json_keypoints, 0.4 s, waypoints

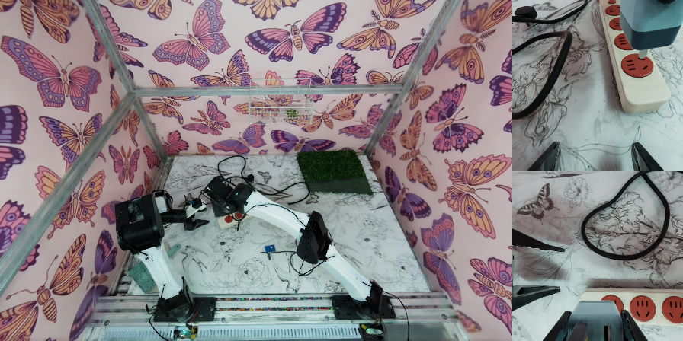R 337 193 121, 44 30 -85, 39 -91 -12, 40. L 346 283 33, 29 -80 -53, -95 -30 -8, 57. Camera -121 60 871, 66 0 -75, -1 -100 0
{"right": {"points": [283.9, 156.9, 222.1, 325.0, 220.4, 124.2, 348.5, 165.2, 116.9]}, "left": {"points": [310.9, 379.1, 95.5, 309.4, 271.7, 29.5, 382.9, 294.8, 35.5]}}

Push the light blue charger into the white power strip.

{"right": {"points": [283.3, 155.9, 199.0, 335.6, 192.8, 97.0, 343.3, 174.3, 96.3]}, "left": {"points": [309.9, 382.9, 96.8, 305.8, 272.1, 36.6, 379.6, 296.1, 37.6]}}
